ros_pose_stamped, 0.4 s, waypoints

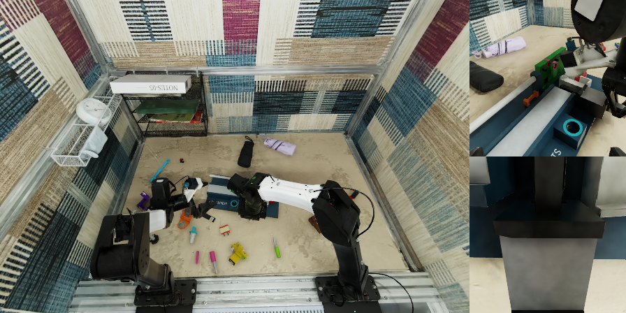R 247 4 36, 1 2 -100, -19 -98 -2, 12. L 309 168 125, 39 -89 -22, -92 -40 -2, 89. Camera -109 69 863, 63 0 -78, -2 -100 -1
right_pose: {position: {x: 0.2475, y: 0.0037, z: 0.0363}, orientation: {x: -0.996, y: 0.093, z: -0.002, w: 0.008}}
right_gripper: {position: 0.0120}
left_pose: {position: {x: 0.3087, y: 0.1682, z: 0.1253}, orientation: {x: 0.650, y: -0.432, z: 0.527, w: 0.338}}
left_gripper: {position: 0.0890}

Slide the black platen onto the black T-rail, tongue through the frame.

right_pose: {position: {x: 0.2548, y: -0.0039, z: 0.0354}, orientation: {x: -0.995, y: 0.102, z: -0.003, w: 0.002}}
right_gripper: {position: 0.0094}
left_pose: {position: {x: 0.3086, y: 0.1680, z: 0.1255}, orientation: {x: 0.650, y: -0.432, z: 0.527, w: 0.338}}
